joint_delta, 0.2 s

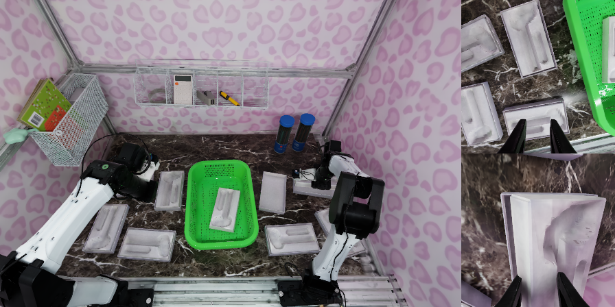R joints -19 109 76 -42 -3 -98, 391 -425 66, 25 -4 -97, 95 -18 25, 34. L joints -17 79 76 -68 0 0, 284 214 207, 31 -10 -95, -30 -95 0, 26. Camera -109 -32 876, 64 -4 -77, -5 -100 1

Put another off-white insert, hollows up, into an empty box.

R501503498504499501466 L500500500500500500501
